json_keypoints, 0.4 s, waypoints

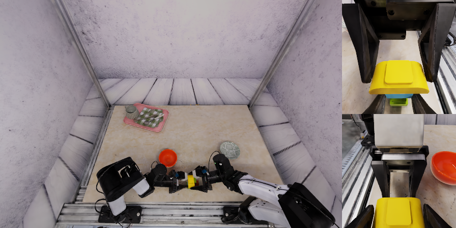R 139 -53 91, -4 90 -44, 100 4 0, 64. L 138 -25 62, 4 -94 -34, -100 -4 -1, 33. Camera -95 51 895, 65 1 -76, 1 -100 0
{"right": {"points": [143.4, -160.5, 144.0, 96.6, -54.8, 90.9, 180.6, -51.1, 91.0]}, "left": {"points": [132.9, 87.9, 103.8, 111.2, -25.7, 62.2, 164.1, -23.6, 62.7]}}

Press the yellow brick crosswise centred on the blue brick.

{"right": {"points": [144.4, -160.5, 145.0, 86.1, -55.3, 91.9, 193.1, -50.5, 92.0]}, "left": {"points": [132.8, 92.5, 100.9, 99.0, -21.6, 58.9, 176.9, -18.6, 60.2]}}
